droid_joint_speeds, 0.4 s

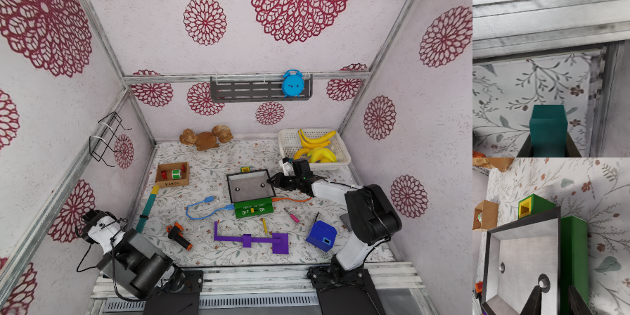R joints 16 100 52 0 -30 34, 383 -101 90, 43 65 -62, 11 -73 -68, 24. L joints 57 77 47 -58 -1 -117, 114 487 74, 2 5 -100, 12 99 6, 24. Camera -121 67 881, 64 -1 -77, -3 -100 -2

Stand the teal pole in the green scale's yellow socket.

[0.15, -0.24, 0.47, -0.66, 0.31, 0.20, 0.72, -0.74, -0.44, 0.04, 0.04, -0.52, 0.14, 1.00]
